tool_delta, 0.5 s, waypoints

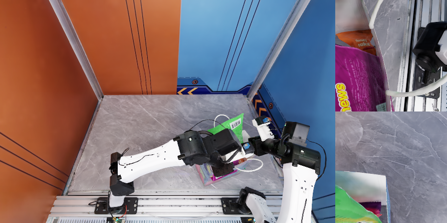R 367 616 348, -19 73 66, 96 0 28, 2. L 222 575 225, 64 76 8, 13 0 -99, 23. Camera 879, -1 77 64, 100 1 0

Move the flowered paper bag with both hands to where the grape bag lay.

R500500500500500500498 L486498536500496500499
